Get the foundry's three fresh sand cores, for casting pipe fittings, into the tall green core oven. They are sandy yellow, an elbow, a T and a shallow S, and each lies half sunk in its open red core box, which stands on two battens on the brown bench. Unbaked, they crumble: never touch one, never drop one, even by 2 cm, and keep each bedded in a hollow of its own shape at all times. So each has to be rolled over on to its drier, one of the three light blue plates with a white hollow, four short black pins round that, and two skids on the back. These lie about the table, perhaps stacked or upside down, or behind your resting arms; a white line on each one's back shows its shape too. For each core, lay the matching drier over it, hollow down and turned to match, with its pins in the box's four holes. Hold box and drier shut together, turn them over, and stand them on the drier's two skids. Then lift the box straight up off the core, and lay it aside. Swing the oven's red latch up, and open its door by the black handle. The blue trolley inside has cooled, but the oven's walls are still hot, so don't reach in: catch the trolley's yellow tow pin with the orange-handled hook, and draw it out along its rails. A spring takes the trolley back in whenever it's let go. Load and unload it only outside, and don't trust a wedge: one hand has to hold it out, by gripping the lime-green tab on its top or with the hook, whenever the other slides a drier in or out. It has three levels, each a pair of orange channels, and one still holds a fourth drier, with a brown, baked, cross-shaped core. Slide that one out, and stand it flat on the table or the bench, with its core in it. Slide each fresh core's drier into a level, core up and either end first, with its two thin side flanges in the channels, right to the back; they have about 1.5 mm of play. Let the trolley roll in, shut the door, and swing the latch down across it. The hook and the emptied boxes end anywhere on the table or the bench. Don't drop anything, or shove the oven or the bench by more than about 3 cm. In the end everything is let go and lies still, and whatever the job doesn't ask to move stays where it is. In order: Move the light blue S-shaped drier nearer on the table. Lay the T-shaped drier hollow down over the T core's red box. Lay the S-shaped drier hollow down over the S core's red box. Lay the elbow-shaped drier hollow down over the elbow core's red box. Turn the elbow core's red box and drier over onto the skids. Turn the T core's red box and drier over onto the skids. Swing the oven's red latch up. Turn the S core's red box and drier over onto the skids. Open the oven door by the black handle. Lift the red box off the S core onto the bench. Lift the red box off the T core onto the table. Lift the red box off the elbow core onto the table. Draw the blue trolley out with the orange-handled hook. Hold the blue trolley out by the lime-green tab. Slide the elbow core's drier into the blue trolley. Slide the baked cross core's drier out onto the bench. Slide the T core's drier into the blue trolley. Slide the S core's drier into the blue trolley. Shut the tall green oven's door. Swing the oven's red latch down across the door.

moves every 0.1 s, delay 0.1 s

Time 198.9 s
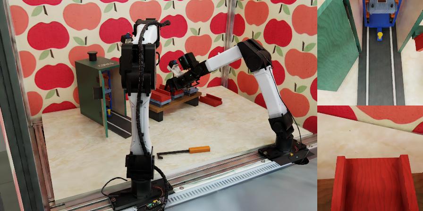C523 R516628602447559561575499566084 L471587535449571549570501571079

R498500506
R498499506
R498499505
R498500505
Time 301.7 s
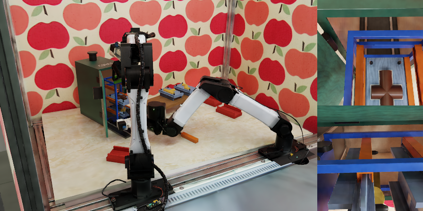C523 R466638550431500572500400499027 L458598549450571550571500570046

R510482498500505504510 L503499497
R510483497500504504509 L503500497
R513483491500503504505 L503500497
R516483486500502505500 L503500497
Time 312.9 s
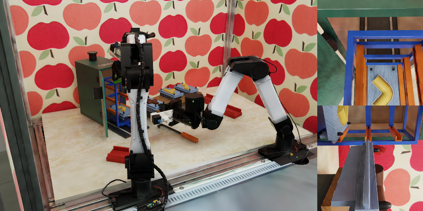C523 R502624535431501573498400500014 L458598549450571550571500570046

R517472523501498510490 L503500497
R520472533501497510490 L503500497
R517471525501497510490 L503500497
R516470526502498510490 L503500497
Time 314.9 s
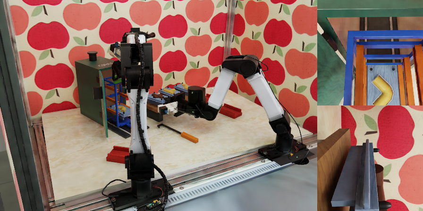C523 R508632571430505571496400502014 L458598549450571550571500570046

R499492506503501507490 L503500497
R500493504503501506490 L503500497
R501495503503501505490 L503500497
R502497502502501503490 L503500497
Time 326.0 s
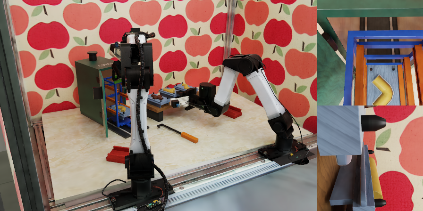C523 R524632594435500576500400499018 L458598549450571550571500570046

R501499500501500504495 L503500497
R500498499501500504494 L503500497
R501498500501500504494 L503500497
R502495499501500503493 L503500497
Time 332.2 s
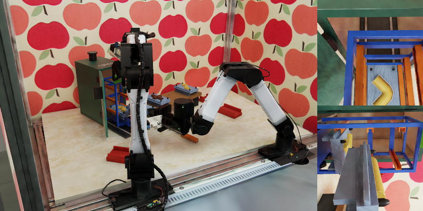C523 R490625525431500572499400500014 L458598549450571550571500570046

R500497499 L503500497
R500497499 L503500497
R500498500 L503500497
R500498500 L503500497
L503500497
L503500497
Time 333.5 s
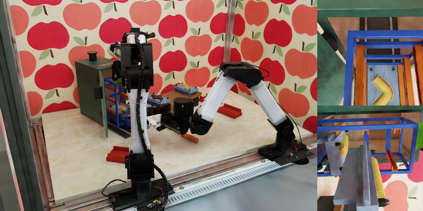C523 R489624525431498572501400499014 L458598549450571550571500570046

R494503507503500498490 L503500497
R493502507503500498490 L503500497
R494500505 L503500497
R497499503 L503500497
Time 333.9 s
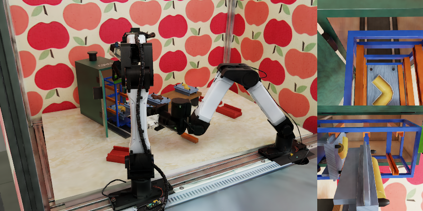C523 R487624527431498572500400497014 L458598549450571550571500570046

R499500502 L503500497
L503500497
L503500497
L503500497
L503500497
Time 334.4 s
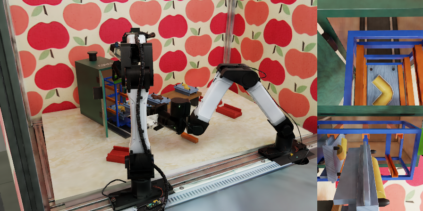C523 R486624527431497572500400496014 L458598549450571550571500570046

L503499497
L503500497
L503500497
L503500497
R498501502 L503500497
R496501504 L503500497
R495501505 L503500497
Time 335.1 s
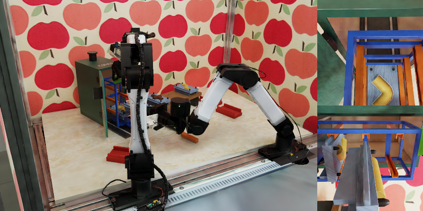C523 R486624528431497572500400496014 L458598549450571550571500570046

R494501506 L503500497
R494501506 L503500497
R494501505 L503500497
R496502503 L503500497
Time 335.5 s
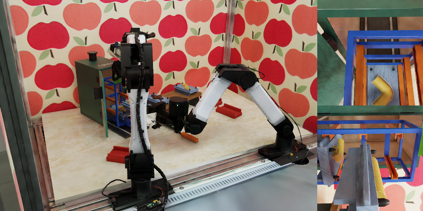C523 R485624530431496572501400496014 L458598549450571550571500570046

R497504501 L503500497
R498505499 L503500497
R499505499 L503500497
R499505499 L503499497
R499505499 L503500497
R499505499 L503500497
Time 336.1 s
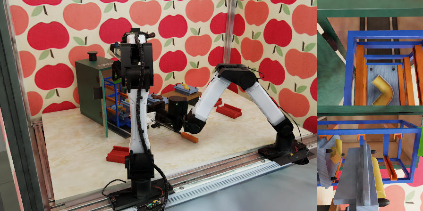C523 R484623531431496572502400496014 L458598549450571550571500570046

R499503499 L503500497
R499502499 L503500497
L503500497
L503500497
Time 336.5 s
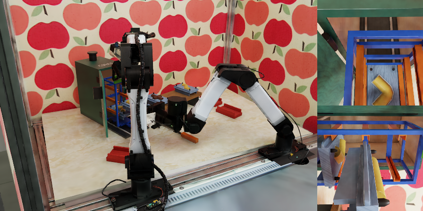C523 R484624531431497572499400495014 L458598549450571550571500570046

L503500497
L503500497
L503500497
R499499501 L503500497
R497499503 L503500497
R496499504 L503500497
R495500505 L503500497
R495501507 L503499497
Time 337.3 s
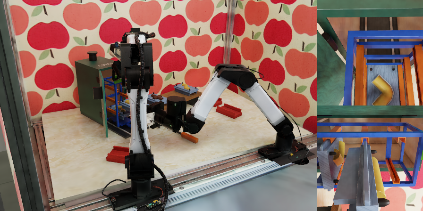C523 R483624531430497572500400495014 L458598549450571550571500570046

R495501508 L503500497
R495500508 L503500497
R494500508 L503500497
R496499506 L503500497
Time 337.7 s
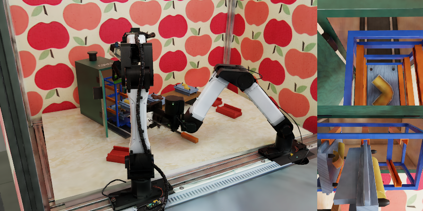C523 R481624533431497572499400495014 L458598549450571550571500570046

R498498504 L503500497
R499498504 L503500497
R499498504 L503500497
R499498504 L503500497
R499498504 L503500497
R499498503 L503500497
R499498503 L503500497
R499498503 L503500497
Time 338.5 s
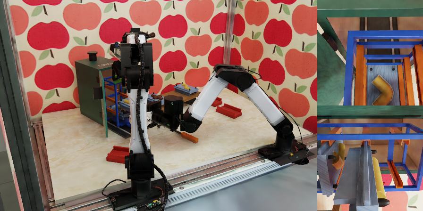C523 R481624533431497572500400496014 L458598549450571550571500570046

R499498503 L503500497
R499498502 L503500497
R499498502 L503500497
R498498503501500501490 L503500497
R498498505501500502490 L503500497
R496499506 L503500497
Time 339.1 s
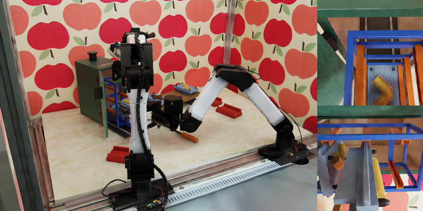C523 R480624533431498572500400497014 L458598549450571550571500570046

R496499507501499503490 L503500497
R493498507 L503500497
R490498509501500501490 L503500497
R487498512 L503499497
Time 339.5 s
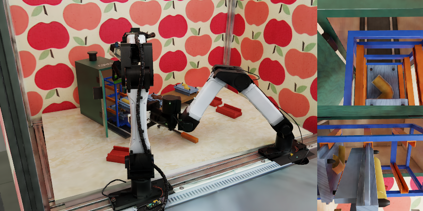C523 R478625537430497571501400497014 L458598549450571550571500570046

R486498513 L503500497
R485498514 L503500497
R485498514 L503500497
R490498509 L503500497
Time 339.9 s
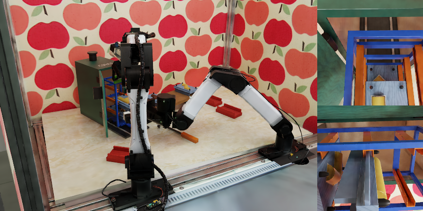C523 R473625542430497571502400497014 L458598549450571550571500571046

R491498508 L503500497
R492498508 L503500497
R491498508 L503500497
R492498508 L503500497
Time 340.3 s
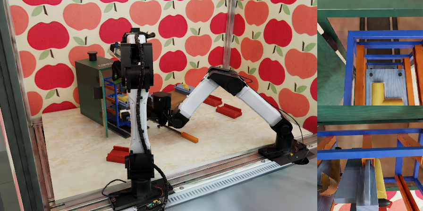C523 R470625545430497571502400498014 L458598549450571550571500571046

R493498508 L504500497
R494497508 L504500497
R494497507502500501490 L504500497
R494497508 L504500497
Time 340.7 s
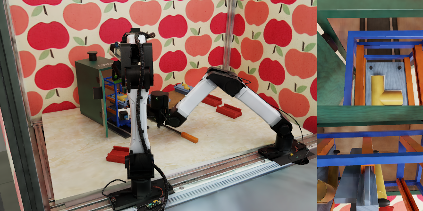C523 R467625547430498571502400498014 L458598549450571550571500571046

R495496507502501502490 L504500497
R496496506 L504500496
R497496505 L504500496
R498496504 L504500496
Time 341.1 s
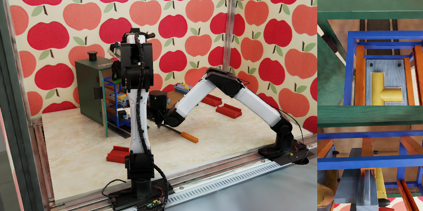C523 R467625548431498572502400498014 L458598549450570550571500571046

R498496504 L505500496
R498496504 L505500496
R498496504 L505500496
R499496504 L505500496
R499496504 L505500496
R499504501502500499514 L505500496
R500511498502501496505 L504500496
R504499497502502499519 L504500496
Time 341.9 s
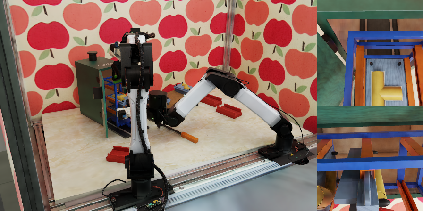C523 R466624549431497572502400497019 L458598549450570550571500571046

R508491492501503501512 L503500497
R509491489501502502518 L503500497
R510491489501502502510 L503500497
R516492484500502502505 L503499497
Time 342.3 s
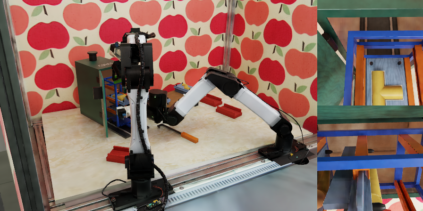C523 R466623550431496572502400496038 L458598549450570550571500571046

R521491479500503502500 L503500497
R527489472500502503500 L503499497
R531484468500502505500 L503500497
R536482473500502506500 L503500497
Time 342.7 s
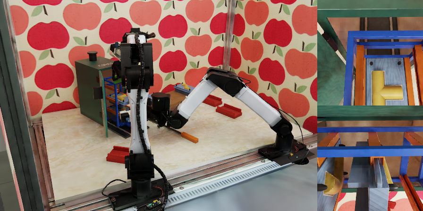C523 R470627546430498572500400497043 L458598549450570550571500571046

R540481480500502506500 L503500497
R541479500501501507500 L503500497
R540477516501501508500 L503500497
R535477521501500509500 L503500497
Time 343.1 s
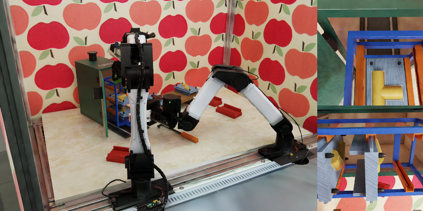C523 R480625541429497571501400496043 L458598549450570550571500571046

R537482525501500507500 L503500497
R538487520500499506500 L503500497
R539491515500498504500 L503500497
R528490506500498505500 L503500497
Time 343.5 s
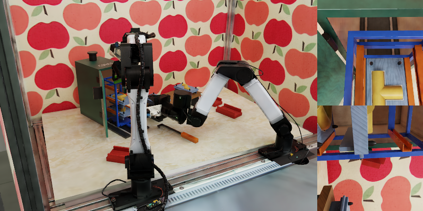C523 R490624551431494572504400496043 L458598549450570550571500571046

R529490508500498505495 L503500497
R532492510499498504500 L503500497
R539495514499498503500 L503500497
R530492511499499504500 L503500497
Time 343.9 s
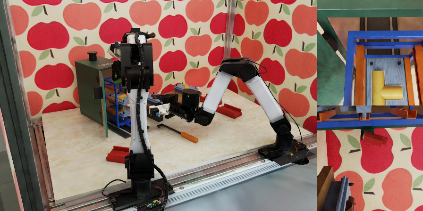C523 R500625558430495571503400496039 L458598549450570550571500571046

R529492510500498504500 L503500497
R531494510500498504500 L503500497
R537496512500497502500 L503500497
R529493509500499503500 L503500497
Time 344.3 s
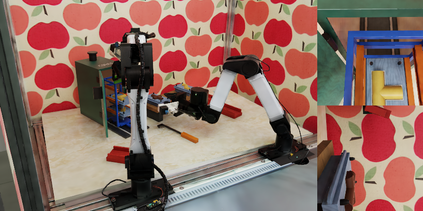C523 R510626564430496571502400496039 L458598549450570550571500571046

R529492509500498504500 L503500497
R530493509500498504500 L503500497
R536497512500497502500 L503500497
R529496509 L503500497
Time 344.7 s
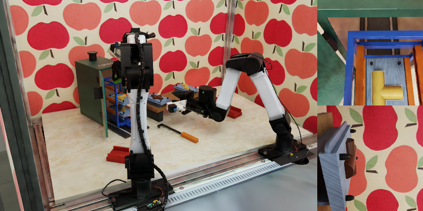C523 R519627571430496571502400497039 L458598549450570550571500571046

R528494508500498503500 L503500497
R529494508500497503500 L503500497
R534497510500497502500 L503500497
R528495508 L503500497
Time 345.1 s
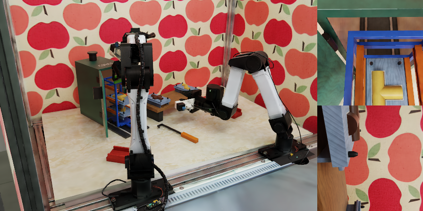C523 R529628578430497571501400497039 L458598549450570550571500571046

R526497506500498502494 L503500497
R527499507499498501494 L503500497
R532502510499498500500 L503500497
R528500509 L503500497
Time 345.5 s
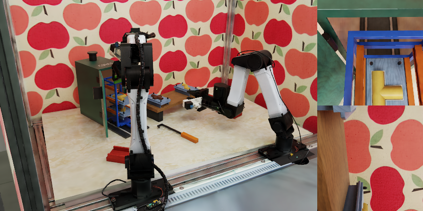C523 R538630585430499572500400498033 L458598549450570550571500571046

R525504507498499500500 L503500497
R523509506497498499500 L503500497
R520510503497498499500 L503500497
R521510506497499499500 L503500497
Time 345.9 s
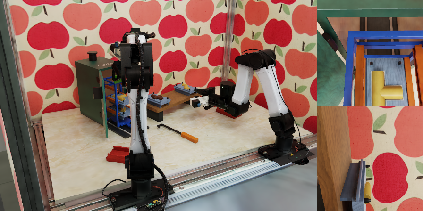C523 R547631592431500572499400499033 L458598549450570550571500571046

R517510505497499499500 L503500497
R514511504497499499500 L503500497
R511511505497500499500 L503500497
R505511504 L503500497
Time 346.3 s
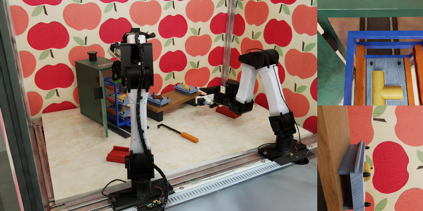C523 R554631597432500573499400499033 L458598549450570550571500571046

R502510504 L503500497
R502511503 L503500497
R499512501497501499500 L503500497
R496513500496501499500 L503500497
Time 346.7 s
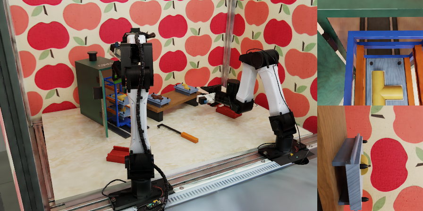C523 R555630600431499573500400498033 L458598549450570550571500571046

R493512500496501499500 L503500497
R493511500497501500500 L503500497
R496513498496501499500 L503500497
R498515496495501499500 L503500497
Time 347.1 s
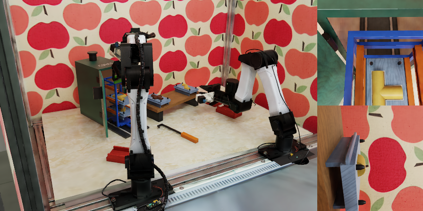C523 R554630602431497573501400497033 L458598549450570550571500571046

R499513494496501499500 L503500497
R499512494496501499500 L503499497
R499512494496501499500 L503500497
R499512494496501499500 L503500497
R499511494496501499500 L503500497
R500510495496501499500 L503500497
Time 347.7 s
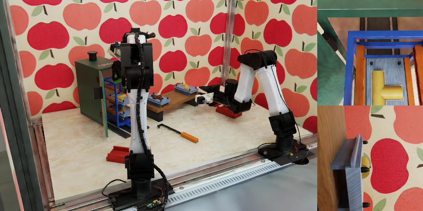C523 R553631602431498572500400498033 L458598549450570550571500571046

R502507497497502499500 L503500497
R502505500 L503500497
R502503500 L503500497
L503500497
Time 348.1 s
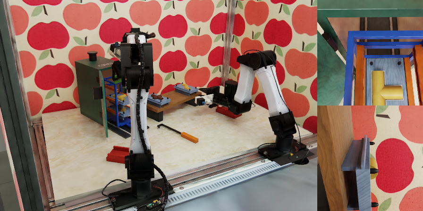C523 R553633601432500573500400500033 L458598549450570550571500571046

L503500497
L503500497
L503500497
L503500497
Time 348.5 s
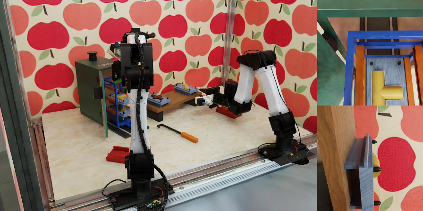C523 R553634601432501573499400501033 L458598549450570550571500571046

L503500497
R496499505 L503500497
R493499509 L503500497
R491498511501500500500 L503500497
R490497512 L503500497
R492499510502501501500 L503500497
R492499510 L503500497
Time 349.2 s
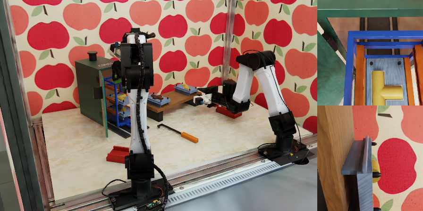C523 R551633603432501573499400501033 L458598549450570550571500571046

R494499508 L503500497
R494495508 L503500497
R494493509 L503500497
R494495509 L503500497
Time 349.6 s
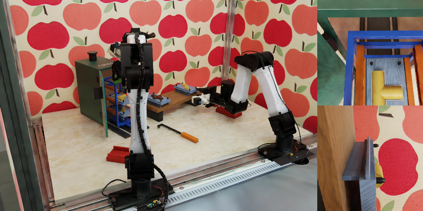C523 R550634605432501574499400501033 L458598549450570550571500571046

R495497507 L503500497
R497499505 L503500497
R498499504 L503500497
R498498504 L503500497
